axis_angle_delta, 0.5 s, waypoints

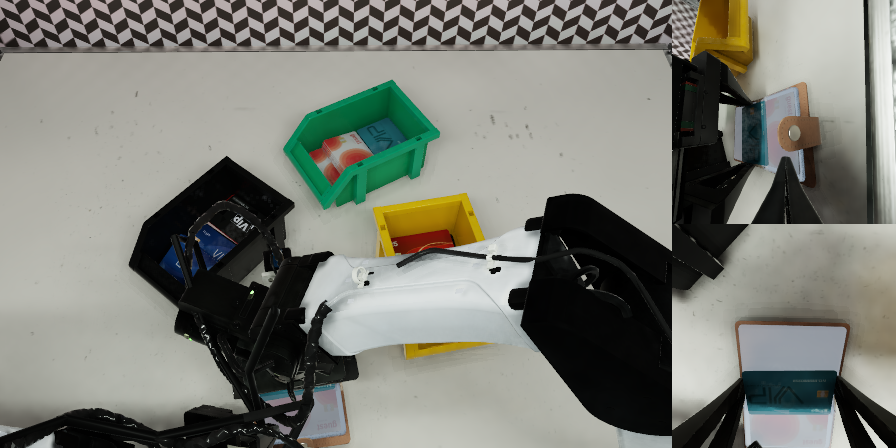R 179 48 22, 32 5 -95, 18 -98 1, 85. L 99 73 21, 58 -50 -64, -76 -6 -65, 0. Camera -122 -3 715, 58 0 -81, 0 -100 0

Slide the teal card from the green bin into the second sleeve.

right position: -0.3 0.0 -0.1; rotation: -0.09 0.72 -0.68 2.4; gripper: 7.8
left position: 0.1 0.4 -0.4; rotation: 0.97 -0.22 0.04 1.4
